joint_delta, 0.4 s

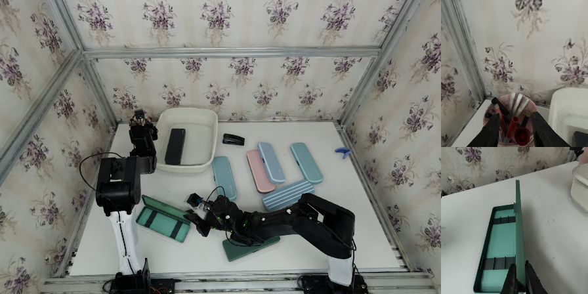R joints 62 114 54 37 -4 2, 218 167 83, 35 86 -38, 92 -40 -5, 8. L joints 2 124 72 48 -15 4, 594 380 161, 95 31 -7, 30 -95 -9, 33. Camera -147 67 878, 64 -2 -77, -2 -100 1

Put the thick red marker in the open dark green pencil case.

R500500500500500500492 L449550581445307452499
